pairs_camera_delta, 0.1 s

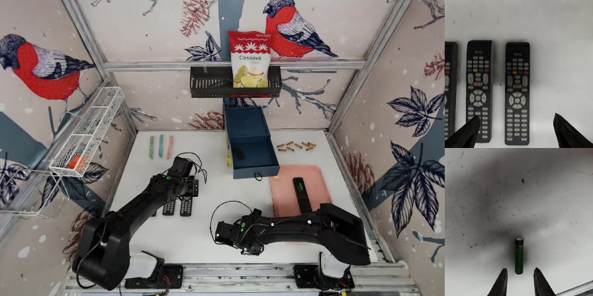R 100 364 796, 12 45 88, 91 30 -28, 30. L -160 171 867, 0 22 98, 100 0 0, 80. Camera 880, -1 -64 -77

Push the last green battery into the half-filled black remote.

R: position x=+0 y=+9 z=+9 rotation rx=+0.0 ry=-0.4 rz=+0.2 grip=+1 | L: position x=+0 y=+0 z=+0 rotation rx=+0.1 ry=+0.0 rz=+0.0 grip=+1
